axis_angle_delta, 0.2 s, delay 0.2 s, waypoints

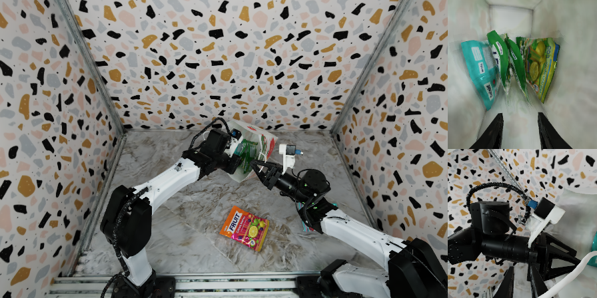R 304 -54 312, 58 81 11, 67 -39 -64, 19. L 395 -3 209, 51 -55 -66, -63 -76 14, 37. Camera -126 62 895, 64 -2 -76, -1 -100 2

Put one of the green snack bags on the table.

right position: 0.2 0.0 -0.4; rotation: 0.32 0.94 -0.14 3.0; gripper: 1.6
left position: 2.9 -4.0 -3.0; rotation: -0.93 -0.05 -0.36 4.0; gripper: 3.6
